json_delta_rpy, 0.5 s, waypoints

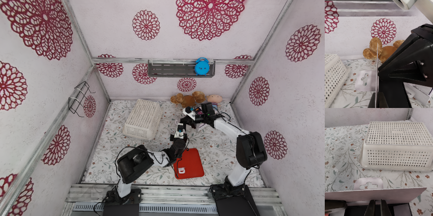R 389 -72 194, 22 87 -44, 97 -25 -1, 6. L 340 -46 190, 98 -21 -6, -21 -98 -1, 2. Camera -119 87 937, 65 -3 -76, -5 -100 0

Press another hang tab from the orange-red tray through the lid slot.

{"right": {"position": {"x": -14.6, "y": -24.0, "z": 30.5}, "rotation": {"roll": -12.5, "pitch": 3.8, "yaw": 0.5}, "grip": 0.06}, "left": {"position": {"x": -1.1, "y": -1.8, "z": -1.0}, "rotation": {"roll": 0.1, "pitch": 0.3, "yaw": -1.2}, "grip": 0.00}}
